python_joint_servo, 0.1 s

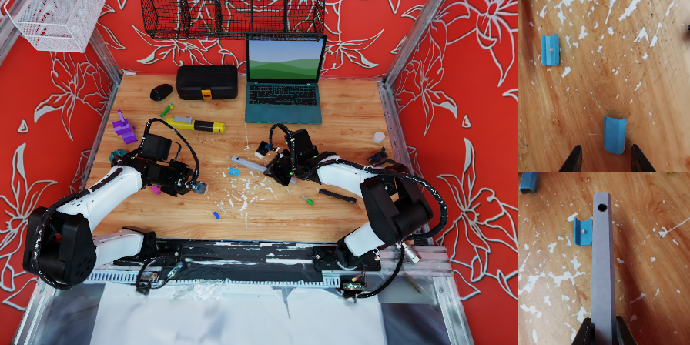R joints 31 88 42 -7 -25 -28, 270 -61 59, 24 64 -73, 92 -38 -2, 19. L joints -12 68 35 -36 22 97, 221 187 61, 24 -44 -86, -86 31 -40, 41. Camera -154 -33 869, 46 0 -89, 2 -100 1
right.servo_j([0.545, 1.544, 0.738, -0.119, -0.434, -0.486])
right.gripper.move(0.019)
left.servo_j([-0.216, 1.185, 0.614, -0.627, 0.388, 1.686])
left.gripper.move(0.041)

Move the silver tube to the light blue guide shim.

right.servo_j([0.553, 1.557, 0.711, -0.049, -0.443, -0.504])
right.gripper.move(0.013)
left.servo_j([-0.207, 1.190, 0.601, -0.676, 0.372, 1.711])
